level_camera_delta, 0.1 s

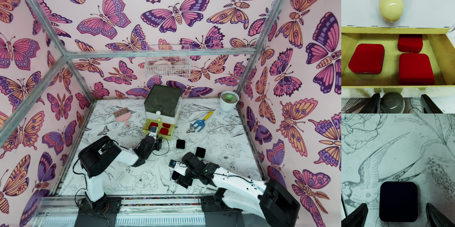R 31 851 259, -53 83 18, 34 1 94, 78. L -105 856 497, 29 46 84, 95 -3 -31, 51. Camera 895, -2 78 63, 100 2 0

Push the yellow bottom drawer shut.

R500498502501502500501 L507493545523498495499
